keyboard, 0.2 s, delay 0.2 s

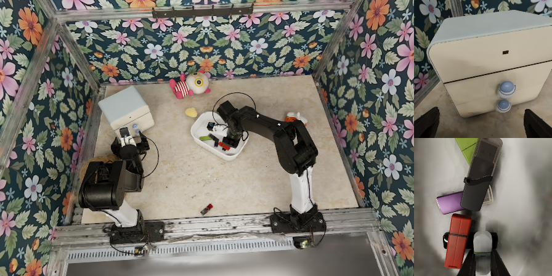R 91 966 515, -10 99 11, 39 -7 92, 15. L -340 893 503, -34 23 91, 94 8 33, 92. Camera 994, -1 87 49, 100 1 0

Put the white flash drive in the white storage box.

R> f1 x15
